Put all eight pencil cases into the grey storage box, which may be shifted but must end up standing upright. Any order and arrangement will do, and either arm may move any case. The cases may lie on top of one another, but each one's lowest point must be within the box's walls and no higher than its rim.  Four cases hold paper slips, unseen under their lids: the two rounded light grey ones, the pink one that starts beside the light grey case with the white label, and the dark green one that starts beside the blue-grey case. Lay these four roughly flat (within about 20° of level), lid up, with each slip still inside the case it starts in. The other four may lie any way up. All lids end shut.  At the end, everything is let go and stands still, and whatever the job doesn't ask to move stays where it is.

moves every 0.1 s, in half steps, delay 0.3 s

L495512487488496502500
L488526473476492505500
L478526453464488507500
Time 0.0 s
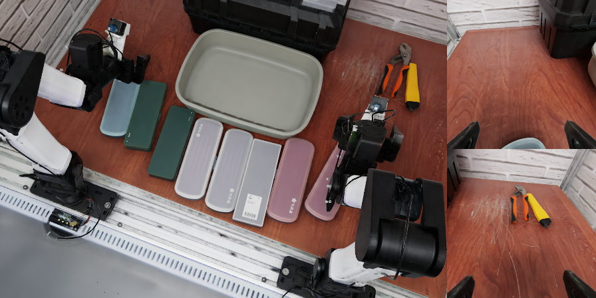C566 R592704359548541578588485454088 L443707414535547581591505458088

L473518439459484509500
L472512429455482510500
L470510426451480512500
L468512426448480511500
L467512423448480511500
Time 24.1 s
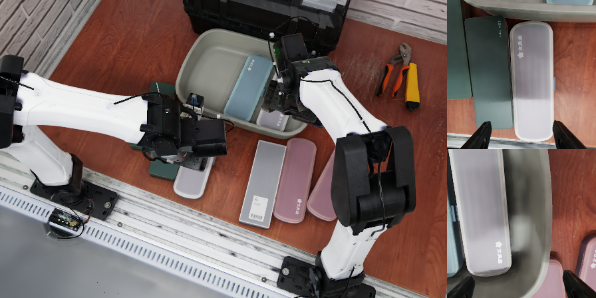C566 R547702364515595526591497460087 L482701341506595532595504469063

R518478457507502502500 L541486559496512489500
R519480459507502502500 L540486562498512488500
R522484451507502502500 L540486568498512488500
R532486437507504502500 L543484588498510490500
R534492436509504501500 L542484597498508490500
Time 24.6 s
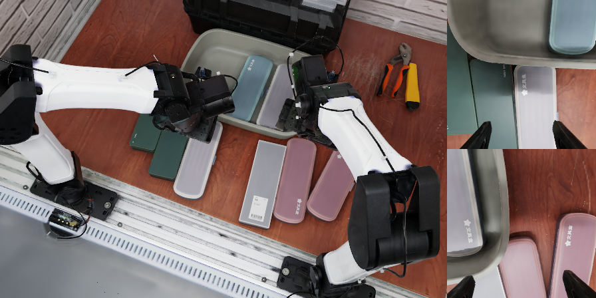C566 R554701352515595527590498456087 L485702356506595530594504467063

R532498441509502501500 L544484597500510489500
R530508442509502501500 L542484595500510487500
R529514447507502502500 L542486589500510487500
R524514455509502501500 L538486580500508489500
R520512467508500499500 L538486567502508489500
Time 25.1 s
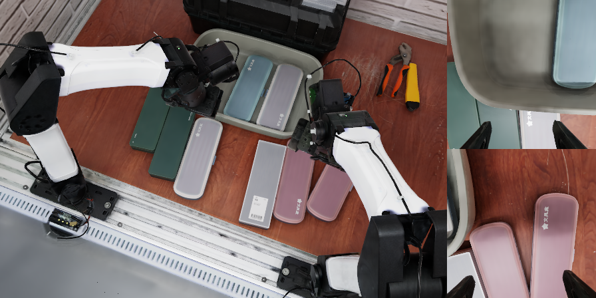C566 R560703339516595527588499453087 L488702372506596529594504466063

R514508475508500499500 L533486556502508489500
R513504482508500499500 L531486548502506489500
R509498490509500501500 L528486541502504489500
R505496492506500500500 L527486537502502489500
R505496492 L525486533502502489500
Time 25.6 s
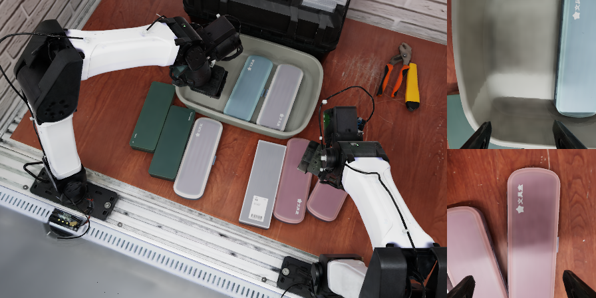C566 R565708329517595527587498450087 L491702384507596528593504465063

R505498490 L525488533502500489500
R506498487504502500500 L523488534502500489500
R507498489 L523490534502500489500
R505496492 L523488534502500489500
R502494495 L524486530502500489500
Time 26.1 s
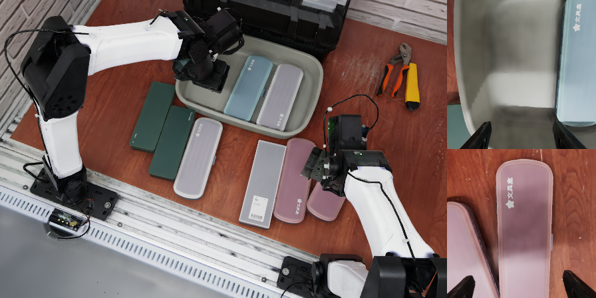C566 R567710326517595526586498449087 L492702388507596529593504465063

R499492498 L524486523502500489500
R499490503 L520486520502500489500
R498490501 L520486518502500489500
R499490503 L520486518502502489500
R499490503 L520486518502502489500
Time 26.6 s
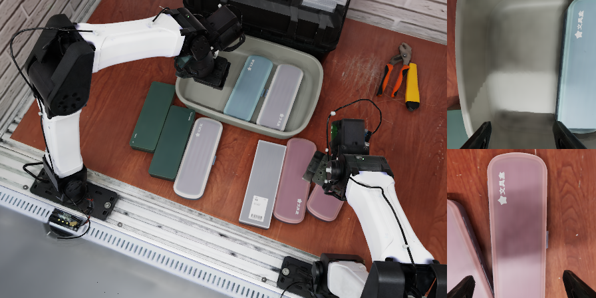C566 R568711324517595526586498449087 L492703390507596529594504466063

R498492501 L519488516502502489500
L515492512501500491500
L508496505
L505500502
hold
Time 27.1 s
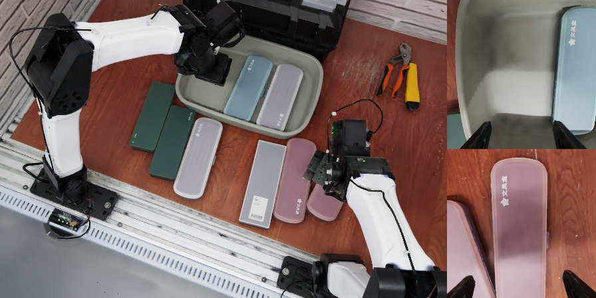C566 R568709325517594528586500449087 L494701392510595529594500465063

hold
hold
hold
hold
R505518507500502500500
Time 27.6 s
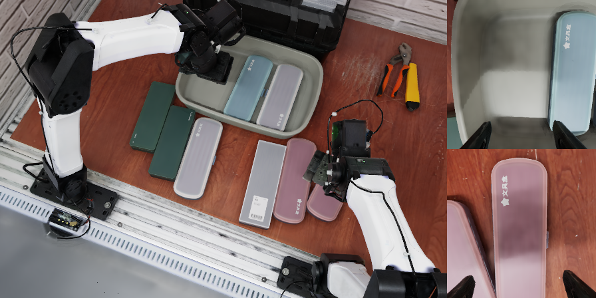C566 R568709325517594529586500449087 L495701392512595529594498465063

R509538512
R507548512
R506544511
R503534514
R504528516506502500500
R502530512
R503530509502502499500
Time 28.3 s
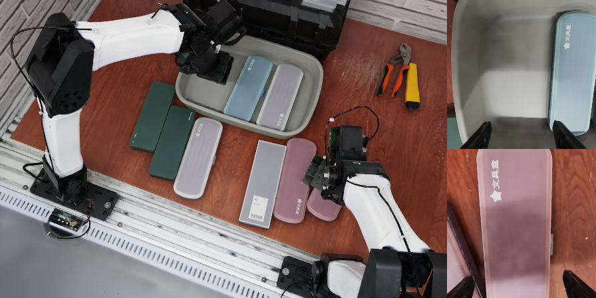C566 R568717324517595526586499448087 L495701392512595529594498465063

R501526504
R503520501500502500500
R501512504500502500475
R501506504500502500475
R503506501497502499487
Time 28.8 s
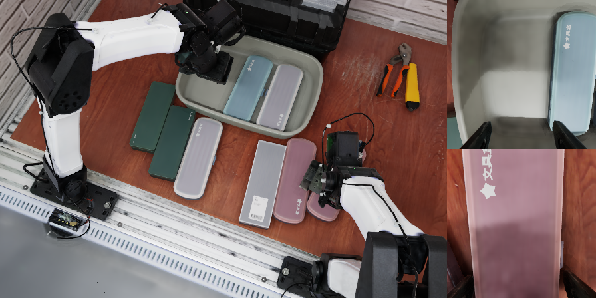C566 R568723324517595526586499448087 L495701392512595529594498465063

R503506501497502499489
R503506501497502499489
R503506501497502499489
R501482497496502500490 L491500488
R497458492491504499490 L485500476503496501500
R493430505493504498490 L475500462
R489410521497504497490 L470498454503494501500
R488406530499504496490 L474486452506494498500
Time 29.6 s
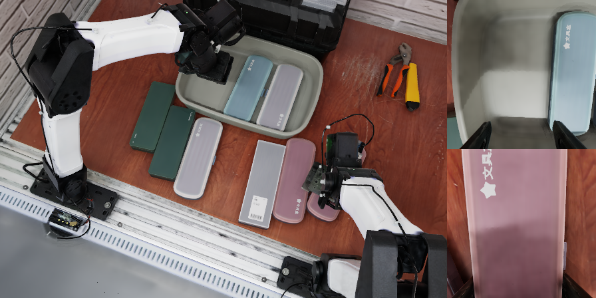C566 R568723324517595526586499448074 L495701392512595529594499465063

R484420538499506496490 L482480451507494495500
R481436546499506496490 L481484449505494496500
R475448554499504496490 L479490448505494496500
R485466540498506494490 L483492459503496497500
R479476548502506495490 L480494456504494499524
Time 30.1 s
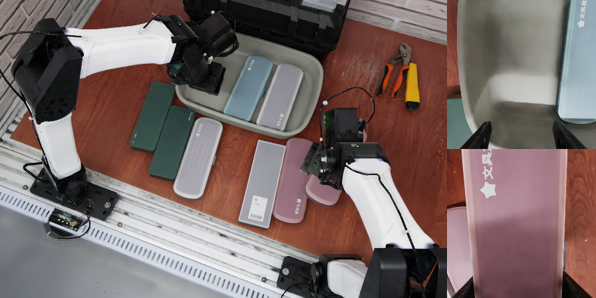C566 R564707330516595527587500450074 L490703385509595529595501468063

R474486557504504494490 L479494450502494499524
R468488569507502495490 L474496441503494501514
R461486578508502497490 L474496435503494501500
R456484582508502497490 L473494433503492501500
R461486574507504495490 L475496443503492501500
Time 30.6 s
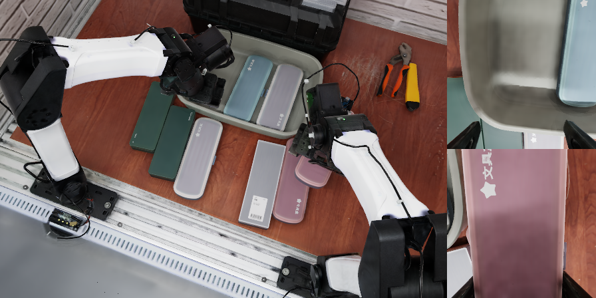C566 R558703339515595526588499452074 L487702377509595529595500470086

R457490569505504496490 L477498443503492501500
R455492568504504494490 L478498440503492501500
R457492563502504495490 L478500442501492504500
R453492564502502495490 L480498441503492501500
R455494562500502494490 L481498443503490501500
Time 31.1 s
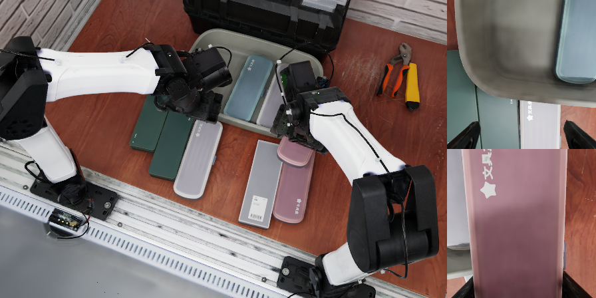C566 R548703352514595527590499455074 L486702366509595530596500472087

R455494562500502494490 L479500444503492501500
R448498562500502494490 L485506442503492501500
R448498560499502492490 L489514442503492501500
R449500559497502492490 L492520443503492501500
R451498559500502494490 L495526446503492501500
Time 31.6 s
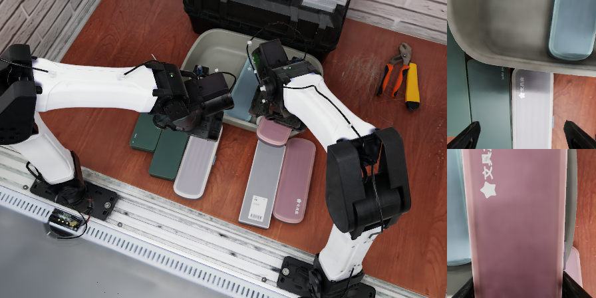C566 R536702364513595527591499459074 L486702355509595530596499473087

R459500549500504494490 L496532455503492501500
R465500543500504494490 L498534460503494501500
R473500536500504494490 L498534467503494501500
R479502529500504494490 L497528474
R487502524500504494490 L493524481503498503500
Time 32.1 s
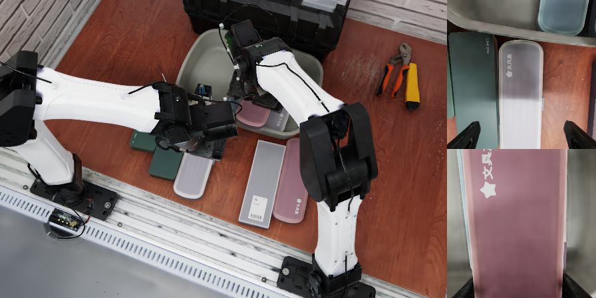C566 R524702376512595528592499461074 L489704345510595530597498474087

R491502521500504494490 L488520485
R492502520502504495490 L487520488504500505500
R492502520502502495490 L484518487502502506500
R492502520502502495490 L484520487503502508500
R491502522502502495490 L482520487503502508500
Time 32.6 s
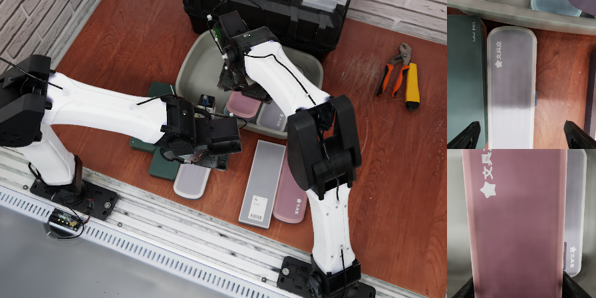C566 R519702381512595528593500462074 L491707341511595530597496476087

R491502521502502495490 L482520487503502508500
R494504513502502495490 L484516491503502508500
R499504509502504495490 L483514494502502506500
R500504506502504495490 L482514496502500506500
R502504506502504495490 L482512496502500506500
